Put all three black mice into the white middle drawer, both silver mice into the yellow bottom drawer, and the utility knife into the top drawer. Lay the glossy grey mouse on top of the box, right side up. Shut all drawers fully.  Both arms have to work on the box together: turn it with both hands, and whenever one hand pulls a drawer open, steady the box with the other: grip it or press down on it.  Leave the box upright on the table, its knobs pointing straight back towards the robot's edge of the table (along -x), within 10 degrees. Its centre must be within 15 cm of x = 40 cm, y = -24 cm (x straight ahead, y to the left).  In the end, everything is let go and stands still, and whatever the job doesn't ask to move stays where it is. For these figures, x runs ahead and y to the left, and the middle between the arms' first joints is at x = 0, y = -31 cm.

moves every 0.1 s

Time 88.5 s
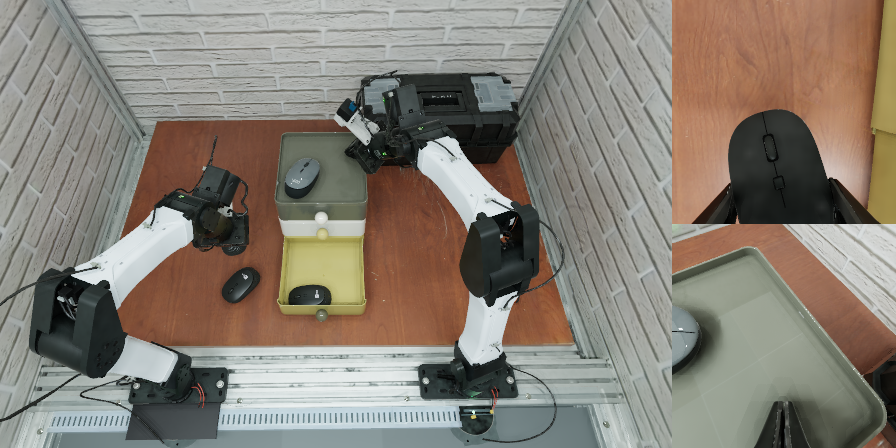C559 R505672401437566541553497585000 L438704364501594534600499501062

R494512492495497500500 L524529540512531493500
R494512492495498500500 L523524531513521493500
R494512492495498500500 L519519525513513493500
R494512492495498500500 L517516524513508494500
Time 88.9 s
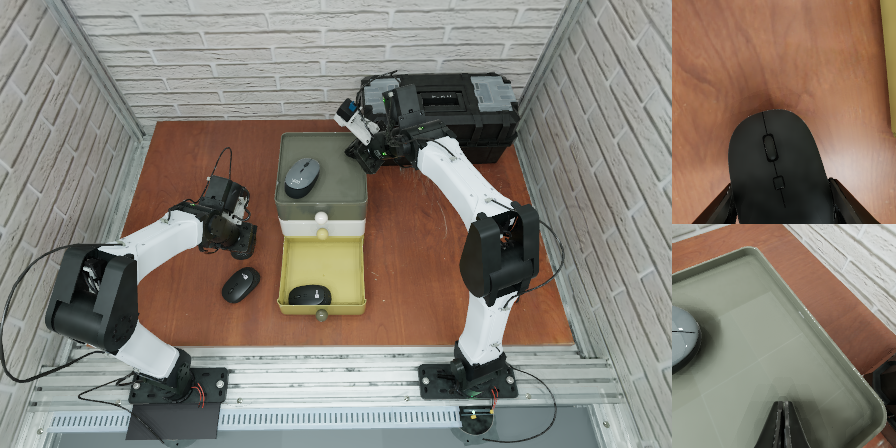C559 R505672401437566541553497585000 L440717367509594533598497483062

R494512492495497500500 L515509523512505494500
R494512492495497500500 L513503522511504494500
R494511492495497500500 L513498522511504494500
R494512492495498500500 L512497520511503494500
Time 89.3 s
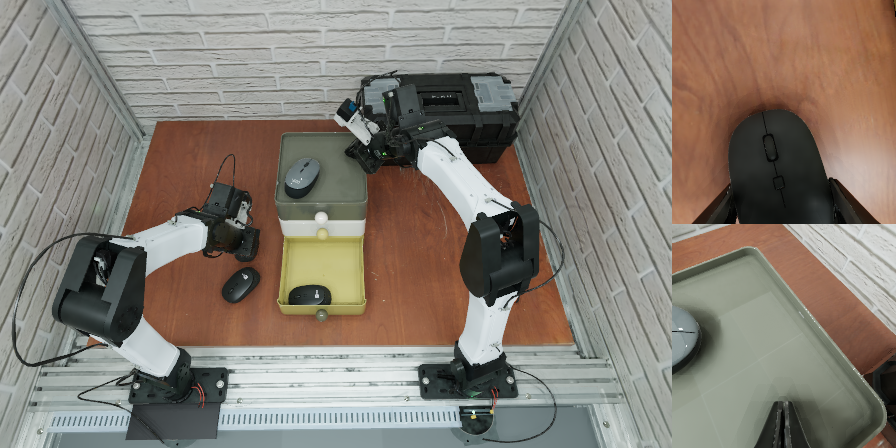C559 R505672401437566541553497585000 L441722369510593536598496481062

R494512492495498500500 L511499517509503495500
R494511492495498500500 L510501515508503495500
R494512492495497500500 L510500514507503496500
R494512492495497500500 L509499512506503496500
